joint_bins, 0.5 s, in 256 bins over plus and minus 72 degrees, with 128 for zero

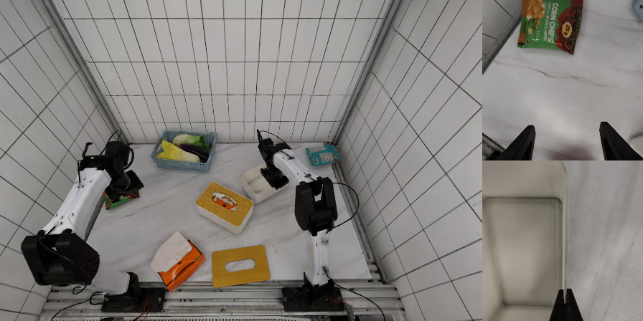R joints 16 120 103 -69 11 76, 411 -212 88, 12 -16 -98, -86 -52 -2, 2. L joints 3 87 83 -71 -12 -36, 314 356 191, 25 22 -94, 64 -77 -1, 60. Camera -131 -63 885, 65 0 -76, 0 -100 0

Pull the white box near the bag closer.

123 102 93 138 128 123 0 128 128 128 128 128 128 165
